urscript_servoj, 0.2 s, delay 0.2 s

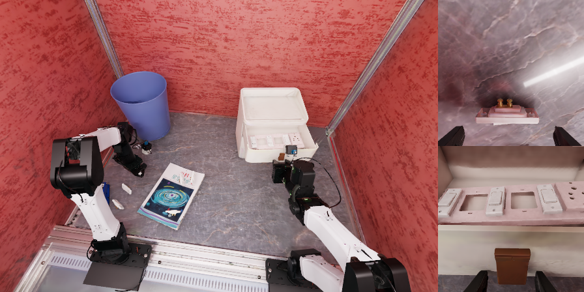R joints 11 63 27 12 2 1, 349 -245 174, 91 13 -40, 14 -99 1, 41. L joints 12 109 72 -54 0 40, 326 373 38, -2 0 -100, -48 -88 1, 79. Camera -114 -32 821, 62 4 -78, 10 -99 2
servoj([0.1896, 1.0952, 0.4686, 0.2139, 0.0305, 0.0248]) # right
rq_move(138) # right
servoj([0.2135, 1.9090, 1.2557, -0.9374, 0.0046, 0.7026]) # left
rq_move(28) # left

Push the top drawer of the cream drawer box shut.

servoj([0.1697, 1.4188, 0.7010, 0.3783, 0.0066, 0.0284]) # right
rq_move(139) # right
servoj([0.2121, 1.9403, 1.2314, -0.8794, 0.0040, 0.7046]) # left
rq_move(29) # left
